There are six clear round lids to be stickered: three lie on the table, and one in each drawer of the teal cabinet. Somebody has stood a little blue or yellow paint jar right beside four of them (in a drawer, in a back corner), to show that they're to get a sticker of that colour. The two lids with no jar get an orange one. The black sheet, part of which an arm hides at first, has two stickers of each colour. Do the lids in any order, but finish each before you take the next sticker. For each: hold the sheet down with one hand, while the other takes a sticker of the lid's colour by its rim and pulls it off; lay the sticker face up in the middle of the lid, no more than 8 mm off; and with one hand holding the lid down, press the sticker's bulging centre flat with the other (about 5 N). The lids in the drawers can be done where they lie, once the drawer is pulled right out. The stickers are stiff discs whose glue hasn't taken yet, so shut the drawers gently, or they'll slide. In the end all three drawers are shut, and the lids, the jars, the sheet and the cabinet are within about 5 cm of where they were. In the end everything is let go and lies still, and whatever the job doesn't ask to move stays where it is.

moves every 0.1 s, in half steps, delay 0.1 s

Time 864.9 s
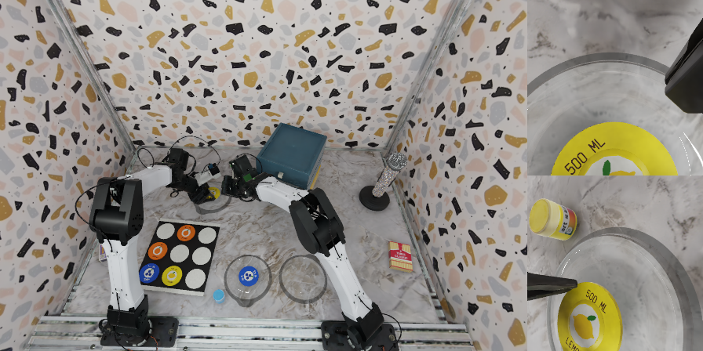C549 R460701407442570541581557517000 L450707406551582527546501411061

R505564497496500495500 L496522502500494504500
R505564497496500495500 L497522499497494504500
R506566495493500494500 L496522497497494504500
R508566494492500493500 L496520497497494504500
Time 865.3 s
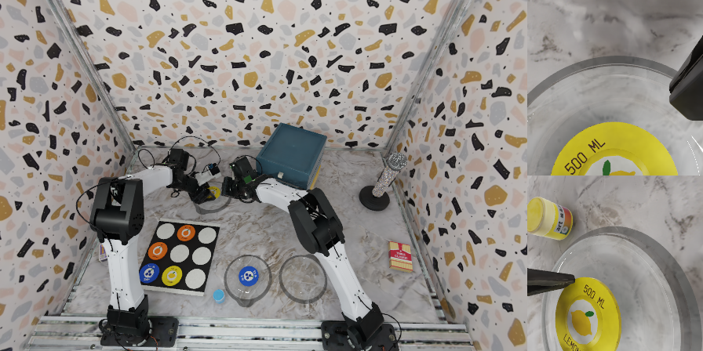C549 R460702407442570542580557517000 L450708407551581528546502411061

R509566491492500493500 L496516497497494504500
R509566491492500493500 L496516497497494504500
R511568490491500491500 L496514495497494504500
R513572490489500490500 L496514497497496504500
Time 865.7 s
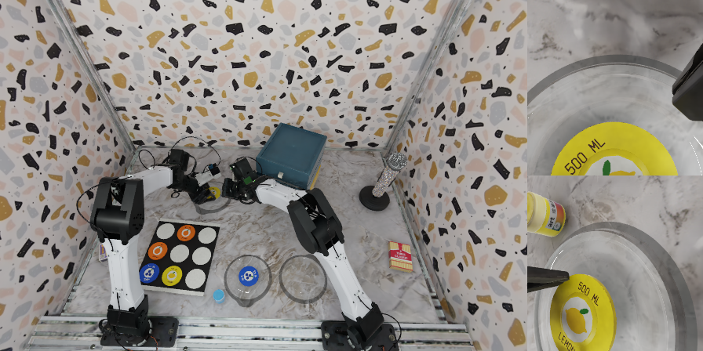C549 R461704407442570541581557516000 L450709407551581529547502412061

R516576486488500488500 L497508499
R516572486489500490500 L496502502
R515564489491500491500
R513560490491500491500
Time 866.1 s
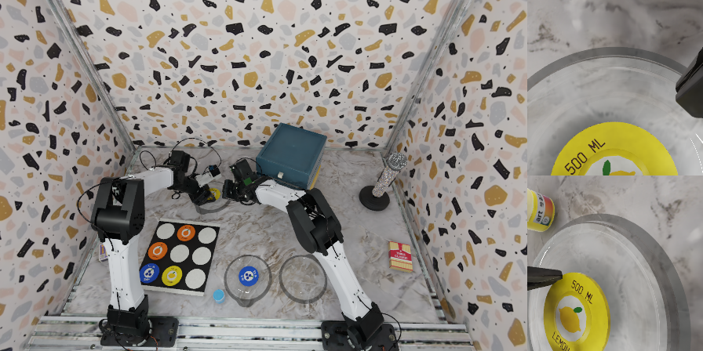C549 R461706406443572540581556516000 L450710407549582529548502412061

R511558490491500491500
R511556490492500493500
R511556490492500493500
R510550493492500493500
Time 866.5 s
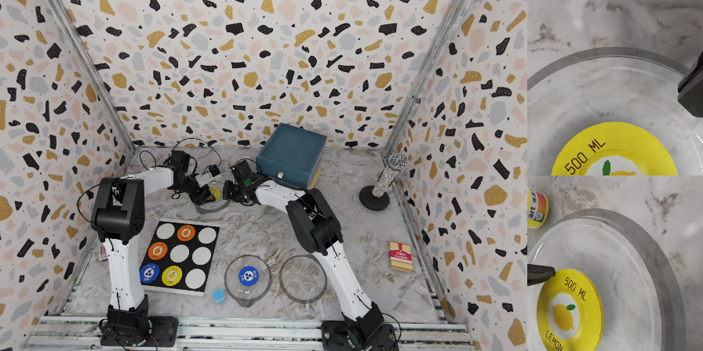C549 R462709405444573539582555514000 L450710407549582529548502412061

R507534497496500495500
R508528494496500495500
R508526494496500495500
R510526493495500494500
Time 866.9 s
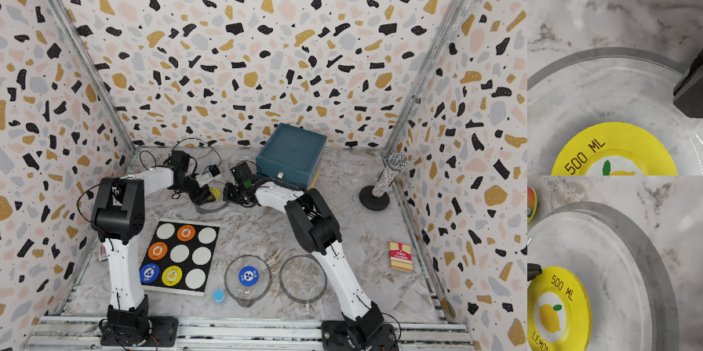C549 R461710406443573539582556515000 L450710407549582529548502412061

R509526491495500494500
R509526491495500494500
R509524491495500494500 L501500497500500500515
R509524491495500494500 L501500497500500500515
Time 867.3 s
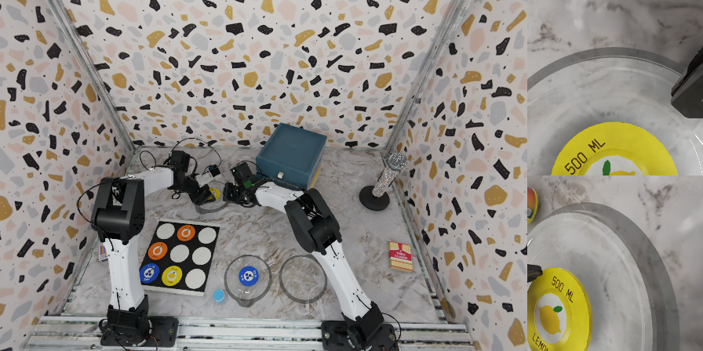C549 R461710406443572539581556515000 L450710407549582529548502412063

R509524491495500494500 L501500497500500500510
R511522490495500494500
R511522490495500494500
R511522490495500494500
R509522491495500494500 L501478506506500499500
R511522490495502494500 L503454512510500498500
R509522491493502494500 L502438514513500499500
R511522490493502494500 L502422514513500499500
